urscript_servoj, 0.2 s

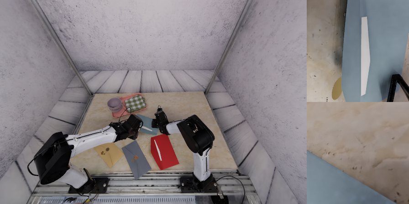R joints 31 115 55 14 0 31, 411 -68 16, 60 34 -72, 11 -93 -34, 0. L joints -45 94 57 -21 -13 -110, 307 55 95, 52 -19 -83, 77 -31 55, 0. Camera -61 -59 802, 66 0 -75, 0 -100 -1
servoj([0.5389, 2.0152, 0.9563, 0.2477, -0.0058, 0.5333]) # right
rq_move(255) # right
servoj([-0.7860, 1.6399, 0.9927, -0.3742, -0.2189, -1.9153]) # left
rq_move(255) # left

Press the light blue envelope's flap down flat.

servoj([0.5395, 2.0228, 0.9542, 0.2260, -0.0049, 0.5332]) # right
servoj([-0.7993, 1.6905, 0.8405, -0.1303, -0.2421, -1.9199]) # left
